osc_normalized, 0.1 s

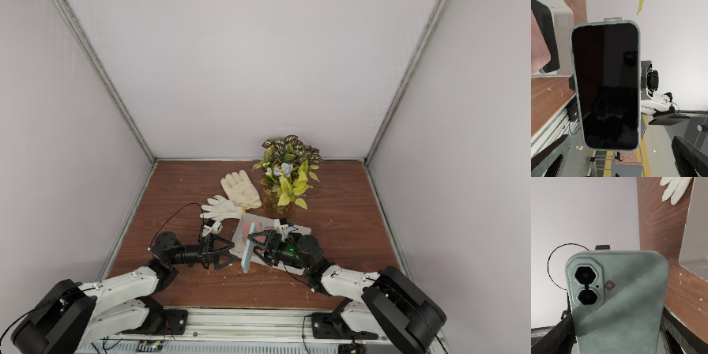R 202 -15 180, 30 95 -8, -7 -6 -100, 74. L 164 50 198, 6 -100 -1, 1 -1 100, 94. Camera -111 -77 880, 65 3 -76, 2 -100 -2

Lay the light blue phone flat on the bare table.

[0.002, -0.001, 0.000, 0.001, -0.002, 0.004, 0.31, -0.003, 0.001, 0.000, 0.000, 0.000, 0.000, -1.00]
